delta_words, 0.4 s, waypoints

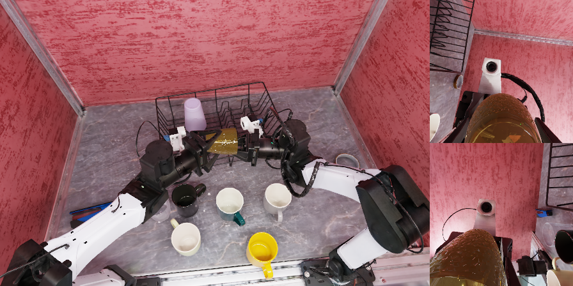R 20 605 401, -100 2 8, 2 100 -1, 7. L -5 572 395, 76 10 64, 0 -99 16, 67. Camera 854, -2 83 56, 100 2 0

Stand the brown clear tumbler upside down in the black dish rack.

R tipaway 0 open 25 L up 2 tipaway 0 close 41
